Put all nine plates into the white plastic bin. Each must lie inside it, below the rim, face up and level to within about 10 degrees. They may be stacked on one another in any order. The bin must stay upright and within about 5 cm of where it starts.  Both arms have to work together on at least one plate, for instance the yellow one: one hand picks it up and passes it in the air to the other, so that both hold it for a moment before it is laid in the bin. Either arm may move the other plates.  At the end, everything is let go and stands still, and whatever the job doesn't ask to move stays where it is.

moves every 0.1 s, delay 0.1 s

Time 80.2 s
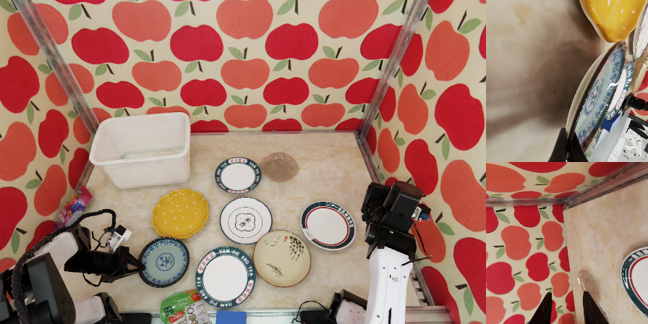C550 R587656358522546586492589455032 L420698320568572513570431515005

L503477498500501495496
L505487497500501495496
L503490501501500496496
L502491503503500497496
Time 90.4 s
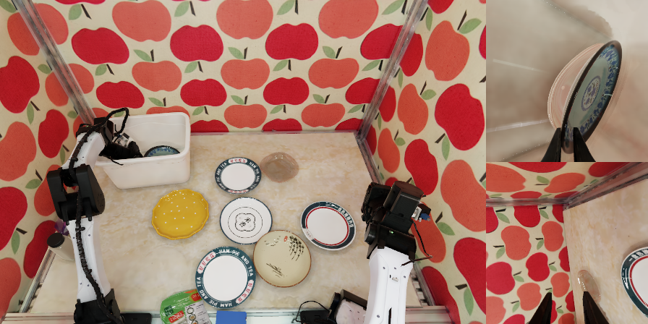C550 R587656358522546586492589455032 L402697415551582526574443534014

L496510502499500504506
L494514503499499505510
L493518503498499506507
L495517503498499505500
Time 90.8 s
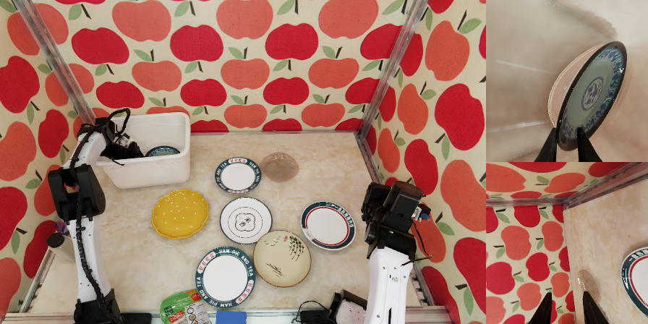C550 R587656358522546586492589455032 L401698416548584527576445534025

L496516501497499503500
L495508499497499501500
L493500497
L488485494
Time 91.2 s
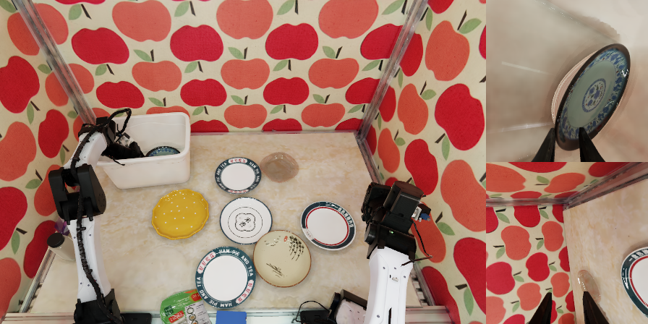C550 R587656358522546586492589455032 L401698416546585527578447534025

L484472493
L487478493
L489492493
L493508490495501500500
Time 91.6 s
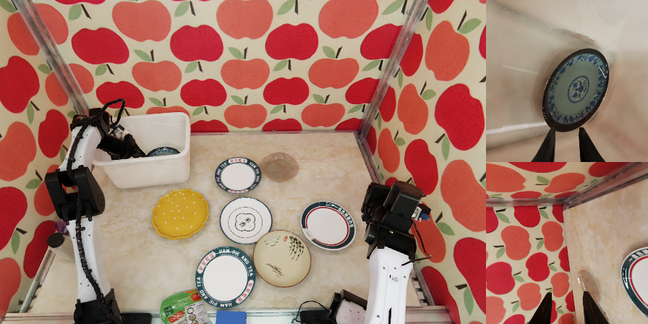C550 R587656358522546586492589455032 L399688416545584529578447534025

L496510492495501500500
L496510495497501500500
L495509496
L495509498
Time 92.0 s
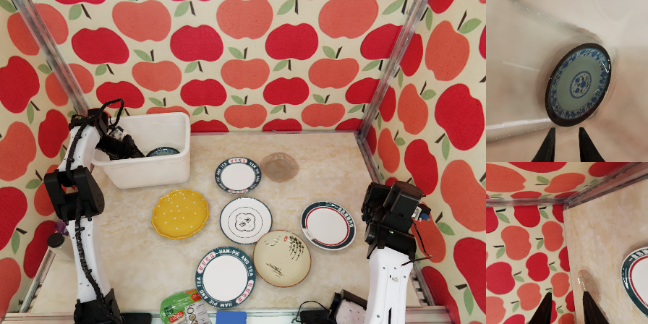C550 R587656358522546586492589455032 L399688415546585527578447535025

L496509498
L497507499
L499503500
hold
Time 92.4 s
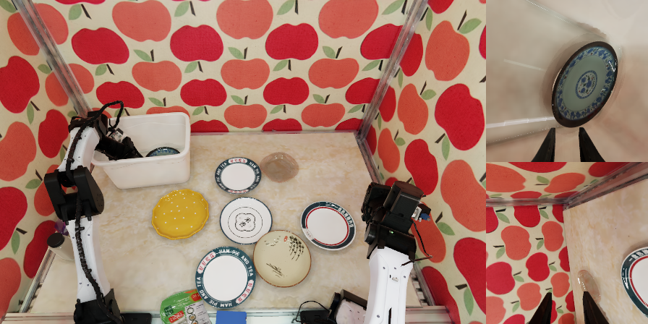C550 R587656358522546586492589455032 L398691414546585525578448535025

hold
hold
L505491503503500498508
L510482505505500497508
L518468509510501494500
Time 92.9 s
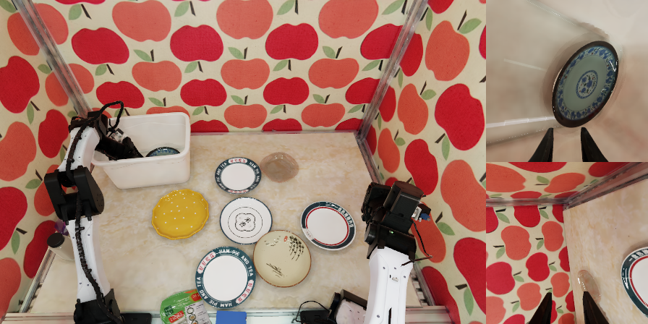C550 R587656358522546586492589455032 L398691414546585525578448535031

L526454512514502492500
L534438514520505490500
L543425515524507489500
L536436512520506491500
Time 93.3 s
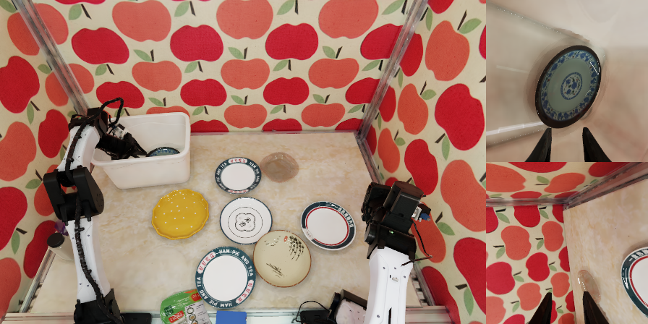C550 R587656358522546586492589455032 L402684417550581532576442529033

L540438505519508492500
L544440499517510492500
L551439485513512493500
L558436475511513494500
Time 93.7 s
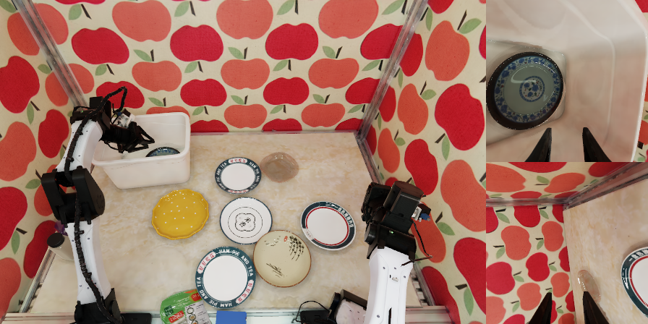C550 R587656358522546586492589455032 L413671419557572539574434513033

L543449477509510496500
L535460472505509497500
L530471470502507497500
L531476465500507498500
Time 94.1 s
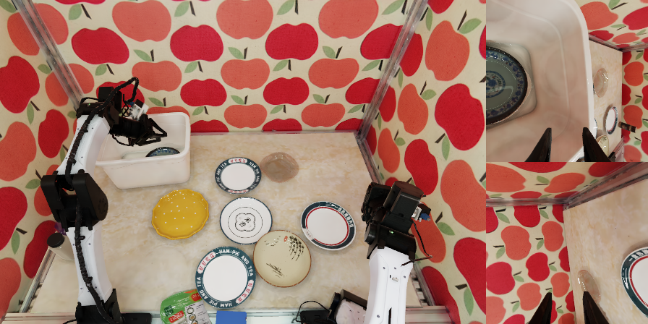C550 R587656358522546586492589455032 L426659413562569537574433501033

L525477472501506498500
L530475471502507498500
L530479468501507498500
L533482461499507499500
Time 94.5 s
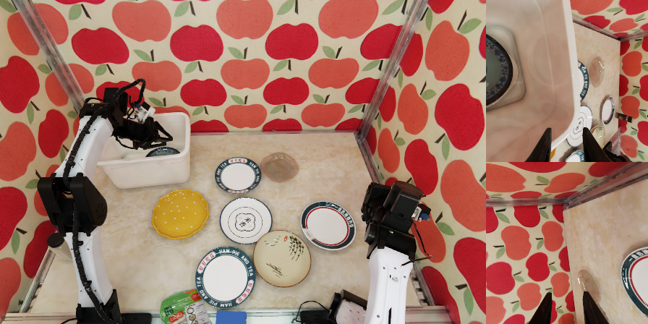C550 R587656358522546586492589455032 L434657406564570531574432499033

L526482470501505498500
L526485470501505499500
L525491469500504499500
L529496465500505499500
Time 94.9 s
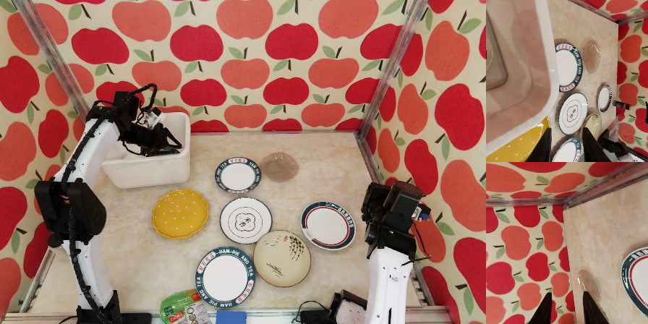C550 R587656358522546586492589455032 L442656396566571524574432496033

L523493475501503499500
L523492476503503499500
L523495476503503499500
L527501468501503500500
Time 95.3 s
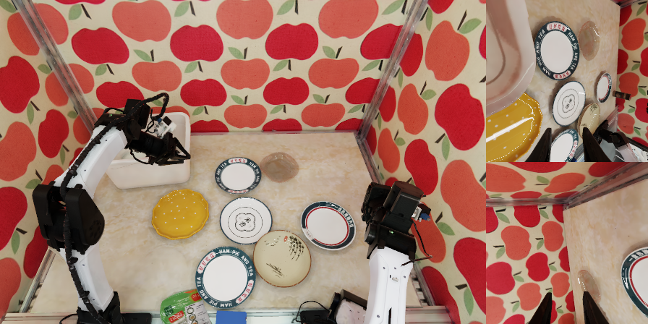C550 R587656358522546586492589455032 L450658388567572518574432495033

L522496477502503500500
L522496478502502499500
L522499477502502499500
L525504469501503500500
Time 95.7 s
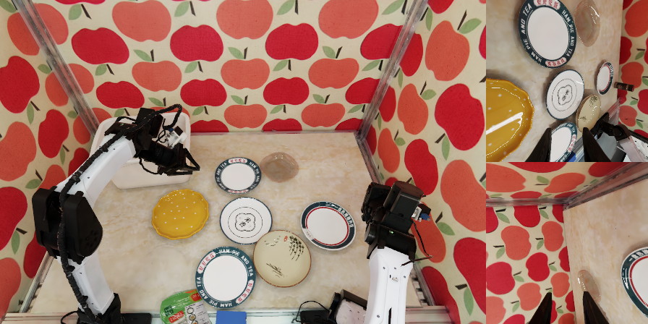C550 R587656358522546586492589455032 L457662379567573512574433493033

L521499477
L522498478502502499500
L521500478502501499500
L524505471501502499500
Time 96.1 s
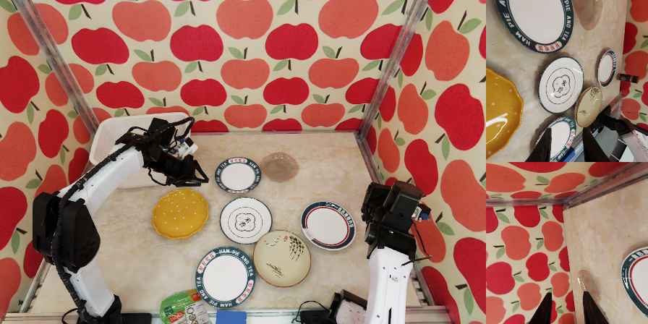C550 R587656358522546586492589455032 L465666371567574506575434491033

L520501477
L521500479502502499500
L522502479502501499500
L526506472501502500500
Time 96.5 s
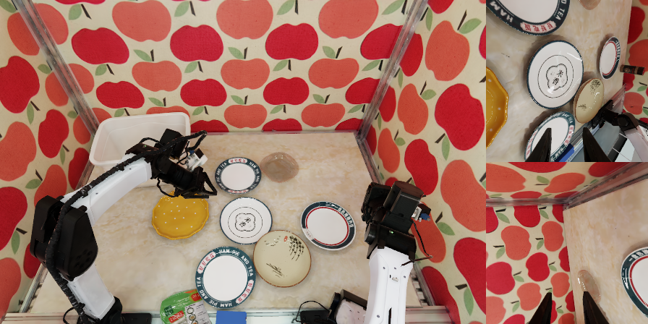C550 R587656358522546586492589455032 L471670363566575502575435490033

L521502477
L520501479501501499500
L521503479502501498500
L524507473501502499500
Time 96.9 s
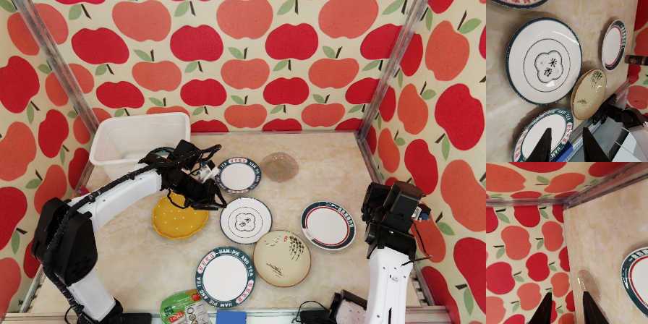C550 R587656358522546586492589455032 L479675355564577497576436488033

L520503478
L521502480501501498500
L522505480501501499500
L524510475500502500500
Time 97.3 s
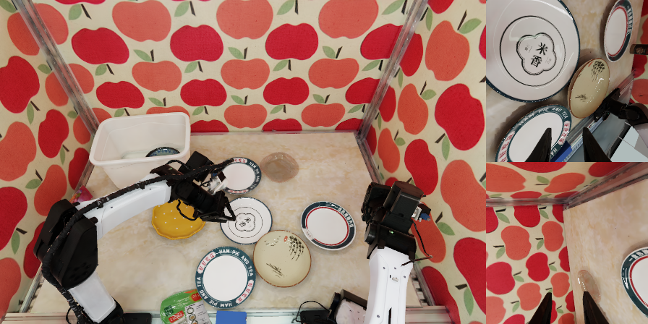C550 R587656358522546586492589455032 L485679347563578492576437486033

L527515471499503500500
L525519475499503500500
L520520482498501501500
L516520489499501501500
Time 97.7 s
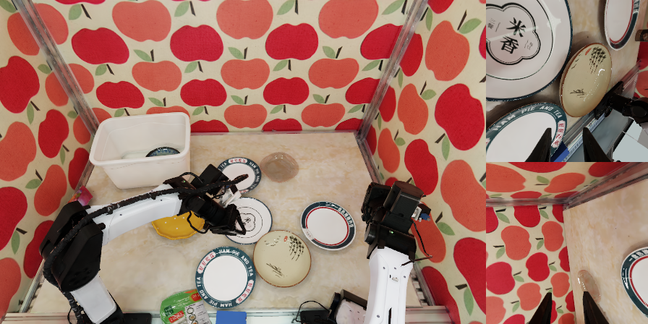C550 R587656358522546586492589455032 L493684338561578487576438482033

L512518493499500501500
L509517494499500500500
L508515494499501500500
L506511495
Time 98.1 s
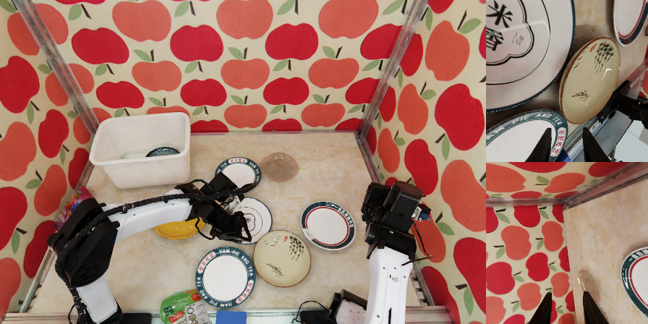C550 R587656358522546586492589455032 L497690336559579484577439481033

L505508496
L505507497
L505509496
L504512495
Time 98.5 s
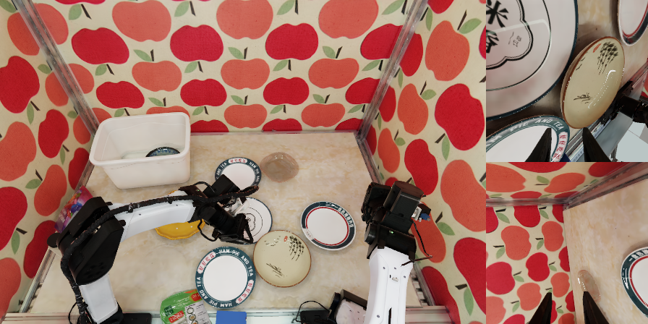C550 R587656358522546586492589455032 L498692336559579484577439481033

L504512495
L504508496
L503505497
L502503497
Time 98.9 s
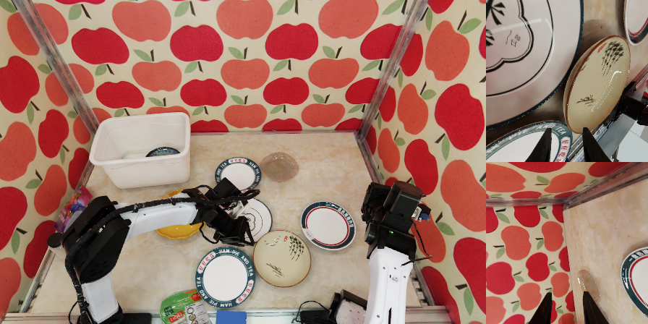C550 R587656358522546586492589455032 L499695336559579483577439481033

L501503497
L501503496
L501503496
L501502497
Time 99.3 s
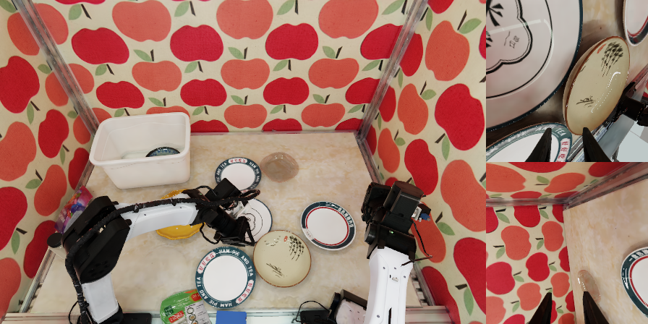C550 R587656358522546586492589455032 L499695336559579484577439481033

hold
hold
hold
hold
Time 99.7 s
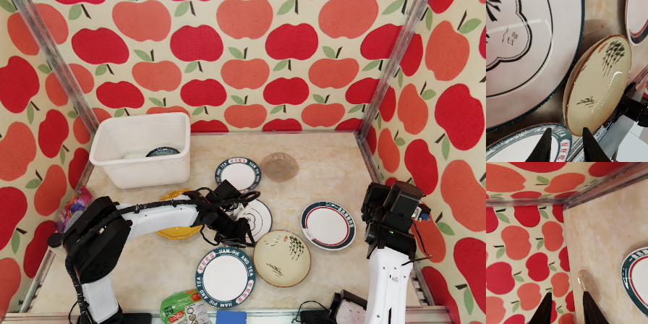C550 R587656358522546586492589455032 L499696335559579484577439482033

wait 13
L503503498
L506507497
L510511496
L512514498
L511516500
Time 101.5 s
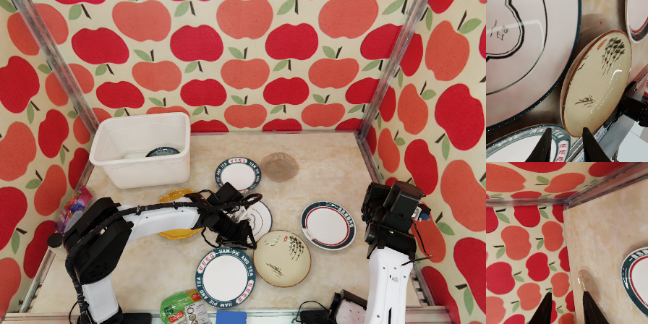C550 R587656358522546586492589455032 L501696333560579484576438481033

L509518501
L507517502500499501491
L506516502500499501491
L507516501500499501490
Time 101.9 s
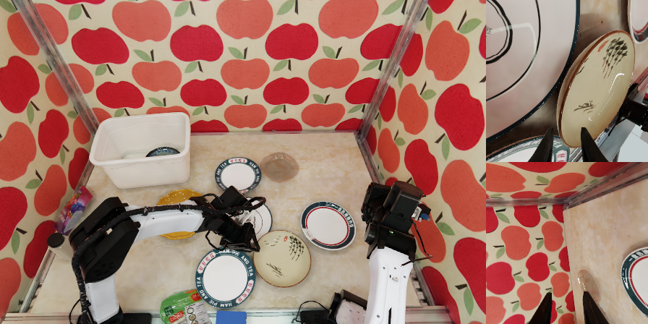C550 R587656358522546586492589455032 L504699333560579484576438480027

L509517500499499501494
L510518500499499501492
L512518499499499500494
L513515500500500500493
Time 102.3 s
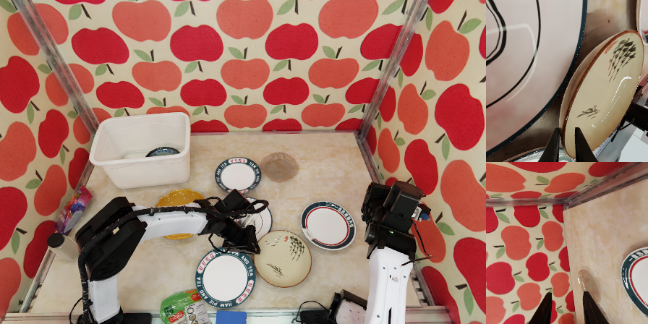C550 R587656358522546586492589455032 L505703332559579484577439481016

L513513500500500499495
L512511501500500499495
L511508503
L509504504501500498493
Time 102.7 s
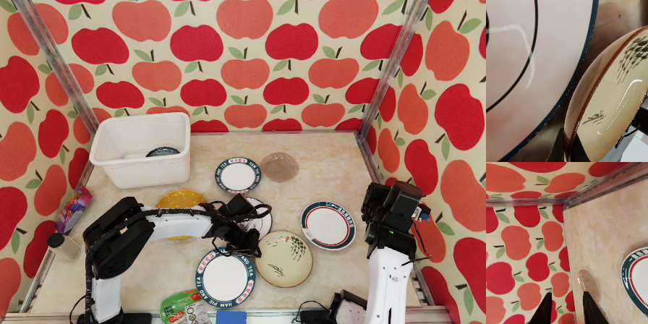C550 R587656358522546586492589455032 L507706331558580484578440482007

L508503504501500498494
L508496503501500498495
L508490502
L508476502
L508463502
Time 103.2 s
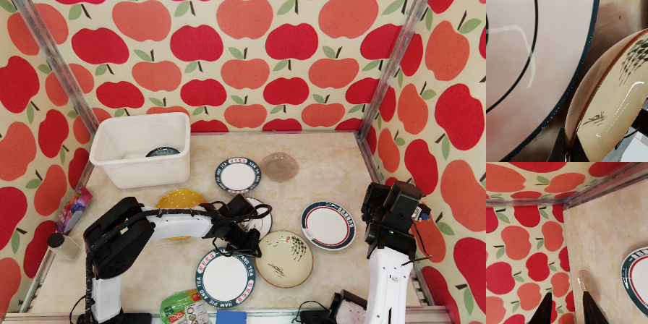C550 R587656358522546586492589455032 L507706331558580484578440482007

L508450501501501497495
L510438503501501494495
L514443504502501491495
L516454505503501490495
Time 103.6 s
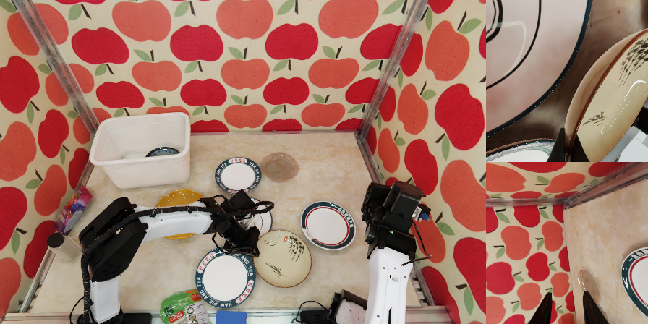C550 R587656358522546586492589455032 L506698331553583483582445484007

L514468504502502491495
L513475503502502492495
L515475504502502491495
L517474506503502490495
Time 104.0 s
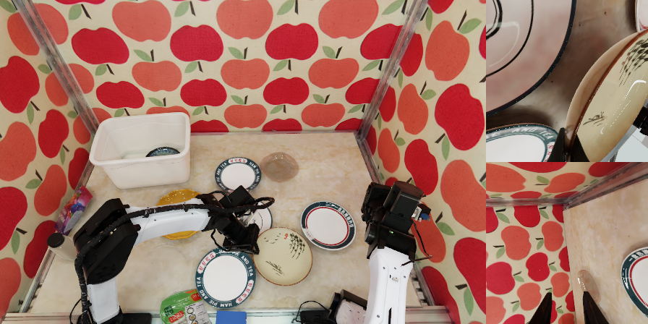C550 R587656358522546586492589455032 L505696330552584483582445484007

L517475506503502490495
L513479503502502491495
L509485500501502493495
L505491499500501495495
